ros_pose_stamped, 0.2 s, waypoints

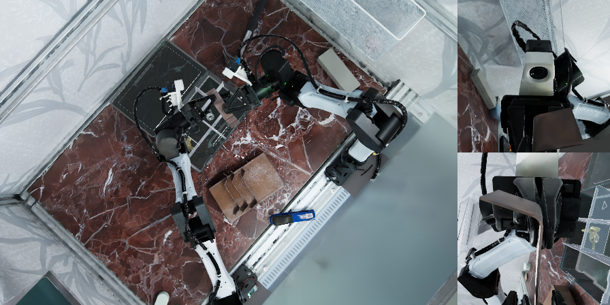R 403 -126 182, 30 94 -15, 24 -23 -94, 24. L 457 -114 189, -22 -96 16, -22 21 95, 3. Camera 265 17 1157, 5 -5 -100, -74 -67 0
right_pose: {position: {x: 0.4027, y: -0.1258, z: 0.1818}, orientation: {x: -0.758, y: 0.000, z: -0.195, w: 0.622}}
right_gripper: {position: 0.0241}
left_pose: {position: {x: 0.4573, y: -0.1142, z: 0.1894}, orientation: {x: 0.628, y: -0.156, z: 0.015, w: 0.763}}
left_gripper: {position: 0.0028}

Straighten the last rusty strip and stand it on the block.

right_pose: {position: {x: 0.3944, y: -0.1441, z: 0.1840}, orientation: {x: -0.759, y: -0.001, z: -0.190, w: 0.623}}
left_pose: {position: {x: 0.4599, y: -0.1139, z: 0.1935}, orientation: {x: 0.624, y: -0.155, z: 0.025, w: 0.765}}
left_gripper: {position: 0.0000}
